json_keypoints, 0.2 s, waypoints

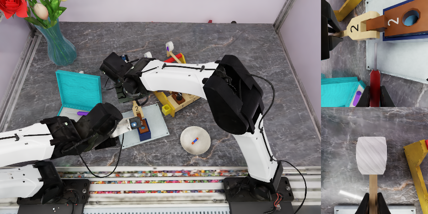R 324 90 59, 44 14 -89, 30 -95 -1, 10. L 193 144 69, 59 -16 -79, -80 -23 -56, 13. Camera -120 2 709, 51 -2 -86, -1 -100 1
{"right": {"points": [270.9, 72.3, 165.6, 319.3, 103.8, 59.3, 328.2, 75.6, 59.2]}, "left": {"points": [122.0, 164.0, 163.2, 180.1, 140.4, 59.5, 206.5, 148.0, 77.8]}}

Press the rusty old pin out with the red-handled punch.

{"right": {"points": [272.3, 72.3, 166.2, 321.2, 99.0, 59.4, 327.2, 79.9, 59.3]}, "left": {"points": [122.4, 162.9, 164.6, 186.4, 139.3, 65.4, 202.3, 144.4, 76.4]}}
